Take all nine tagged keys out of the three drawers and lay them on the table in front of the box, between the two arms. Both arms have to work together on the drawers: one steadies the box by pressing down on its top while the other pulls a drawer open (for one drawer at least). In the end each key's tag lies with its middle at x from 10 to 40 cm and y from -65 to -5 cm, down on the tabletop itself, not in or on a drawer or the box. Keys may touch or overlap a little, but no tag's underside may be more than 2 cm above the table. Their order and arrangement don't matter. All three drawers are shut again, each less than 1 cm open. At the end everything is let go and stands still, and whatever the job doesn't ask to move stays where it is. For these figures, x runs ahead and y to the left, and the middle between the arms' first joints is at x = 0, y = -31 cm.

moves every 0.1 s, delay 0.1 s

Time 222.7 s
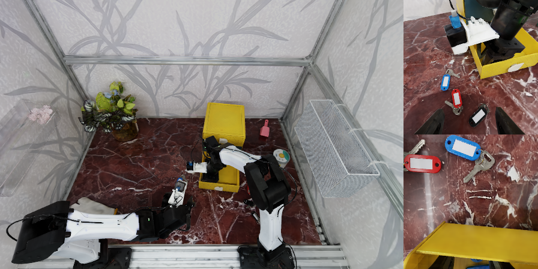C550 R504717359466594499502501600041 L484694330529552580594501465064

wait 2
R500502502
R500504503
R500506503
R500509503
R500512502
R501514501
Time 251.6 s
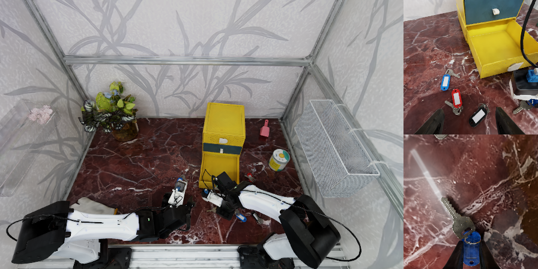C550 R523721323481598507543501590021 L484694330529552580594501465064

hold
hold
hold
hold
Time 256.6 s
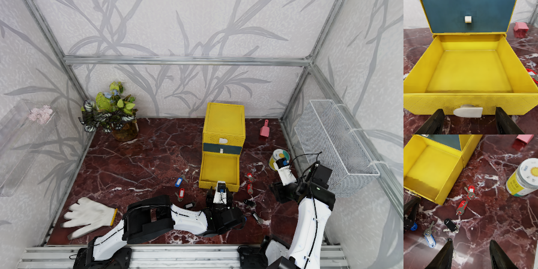C550 R573681336478578558594501534047 L522709348508530595600500492064

L507504539
L508505541
L509505542
L509506540
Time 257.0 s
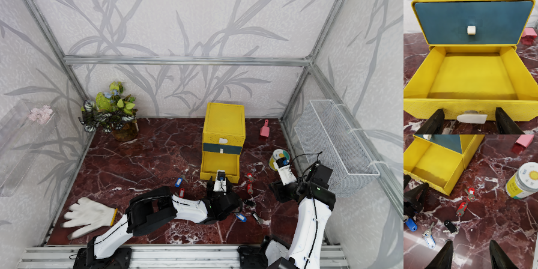C550 R573681336478578558594501535047 L523709361507530595600500493064

L508507542
L508508541
L508508539
L507509527499503502500
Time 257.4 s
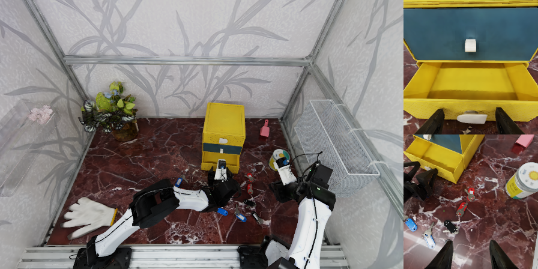C550 R573681336478578559594500535047 L524709374507529595600500493064

L506510522499503502500
L506511519499502502500
L505511520
L503512519
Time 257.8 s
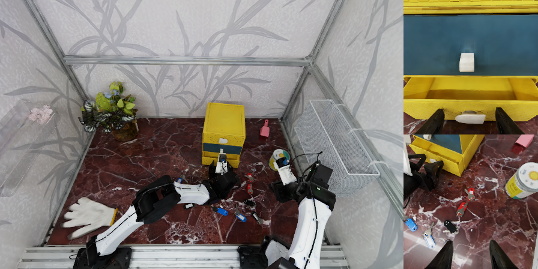C550 R573681336478578559594500535047 L526709380508529595600499492064

L501512516499502502500
L501512513499502502500
L502512512499502502500
L502511513
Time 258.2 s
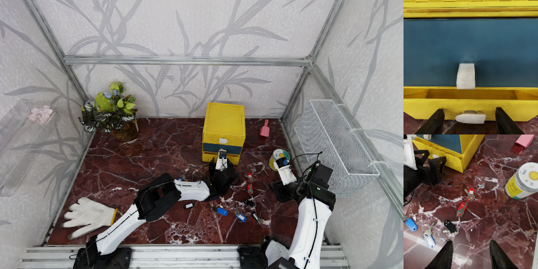C550 R573681336478578559594500535047 L526709384508529595600500492064

L503511513
L502511513
L502511509
L501511506
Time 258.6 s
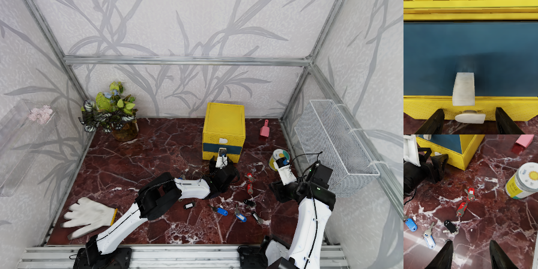C550 R573681336478578559594500535047 L526710387508529595600499492064

L501510504
L501511504
L501511504
L501510504
L500510503
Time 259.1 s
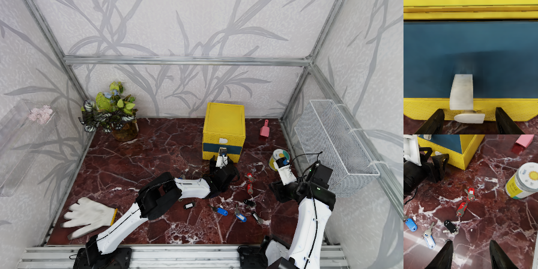C550 R573681336478578559594500535047 L527710387509529595600500491064

L499507503
L498503503
L499500502
L499499502
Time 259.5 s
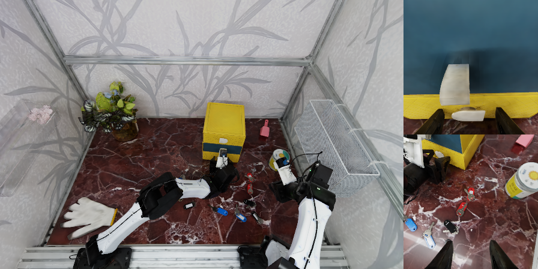C550 R573681336478578558594500535047 L527713387509530595599501490064

L499499502
L499499502
L499499501
L498499501
L498499501
L498499501
L498499501
hold
R500500500500500500540 L497497486500499500528
R500500500500500500540 L496494471500499500528
R500500500500500500525 L496493467500499500514
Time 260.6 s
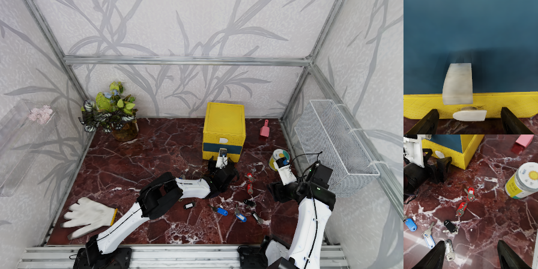C550 R573681336478578558594500535085 L525715386508532595600503491091

R500500500500500500505 L499476462
L507459460503501495500
L507453461503500494500
L505461471503500495500
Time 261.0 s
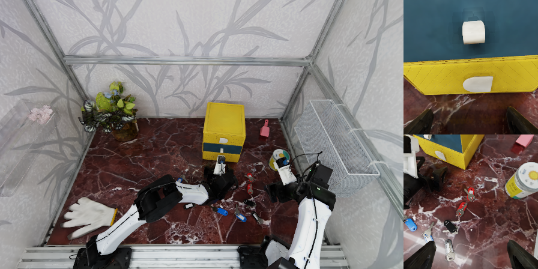C550 R573681336478578558594500535090 L524712377508532594599504490091

L501468479502499497500
L499476482
L498476484
L499473484
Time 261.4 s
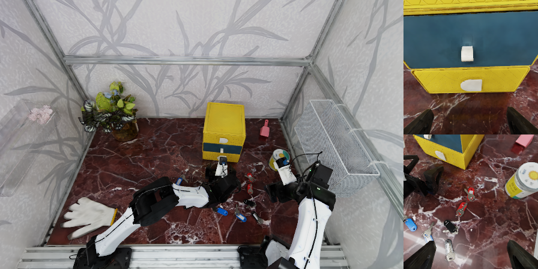C550 R573681336478578558594500535090 L524708374508531595600503491091

L500472485
L500474485
L501477485
L501477484
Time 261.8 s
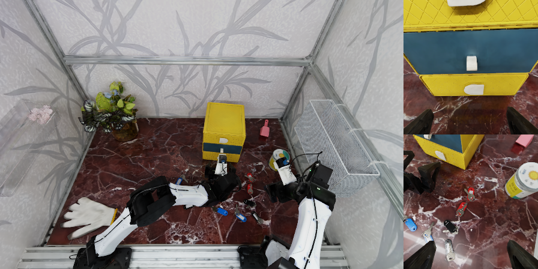C550 R573681336478578558594500535090 L524704374507531595600502492091

L502477484
L502479484
L502481485
L502483486
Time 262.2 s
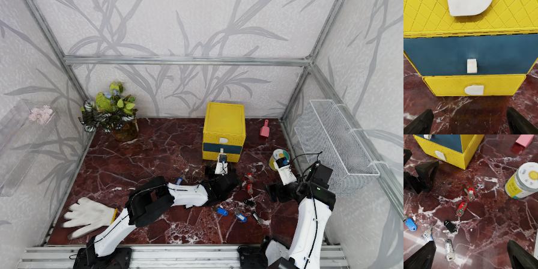C550 R573681336478578558594500535090 L524702373507531595600503492091

L502484487
L502483487
L502485489
L501490493
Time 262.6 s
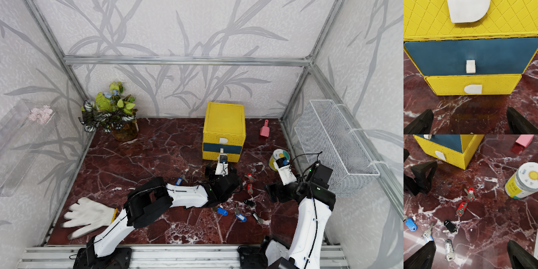C550 R573681336478578558594500535090 L524698370508530595600501491091

L499498498
L498504500
L498505501
L499504501
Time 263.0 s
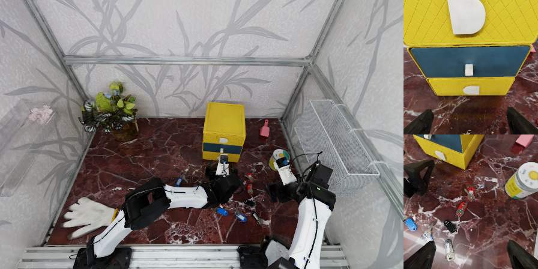C550 R573681336478578558594500535090 L524697370508530595600501491091

L500503500
L501503500
L501503500
L500503500
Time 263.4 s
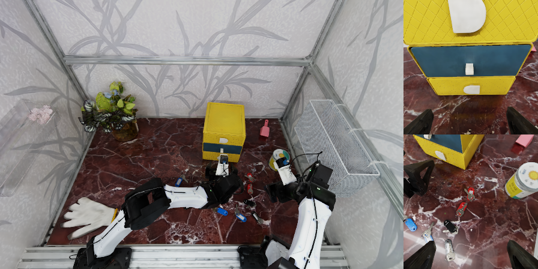C550 R573681336478578558594500535090 L524697370508530595600501491091

L501503500
L501503500
L501502500
L500502500
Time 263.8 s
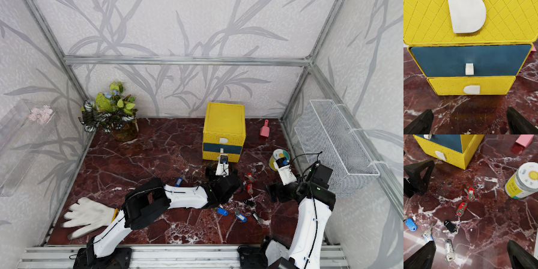C550 R573681336478578558594500535090 L524697370508530595600501491091

L501502500
L501502500
L500502500
L500502500
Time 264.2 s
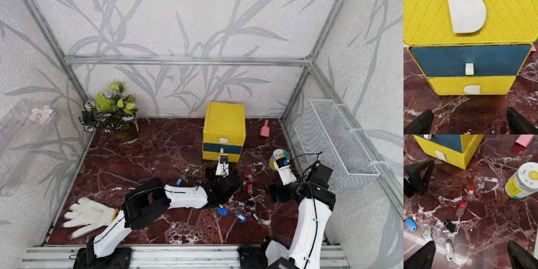C550 R573681336478578558594500535090 L524697370508530595600501491091

L500502500
L501502500
L500502500
L500502500
done
